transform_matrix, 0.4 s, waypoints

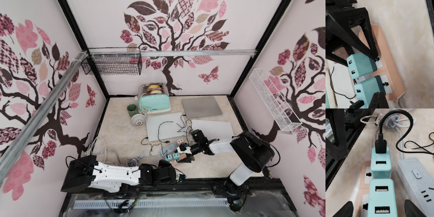R 168 -21 55, -20 86 -47, 98 21 -3, 64. L 106 33 87, 53 -45 -72, -73 19 -66, 0. Camera -125 70 883, 64 0 -77, -1 -100 -1
right matrix: -0.078 0.977 -0.200 0.168 0.465 0.213 0.859 -0.021 0.882 -0.026 -0.470 0.055; gripper: 0.064
left matrix: -0.438 -0.725 0.531 0.106 -0.870 0.193 -0.454 0.033 0.227 -0.661 -0.715 0.087; gripper: 0.000

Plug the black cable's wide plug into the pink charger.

right matrix: -0.038 0.966 -0.256 0.153 0.495 0.240 0.835 -0.037 0.868 -0.095 -0.487 0.073
left matrix: -0.437 -0.724 0.533 0.106 -0.870 0.191 -0.454 0.033 0.227 -0.663 -0.714 0.087
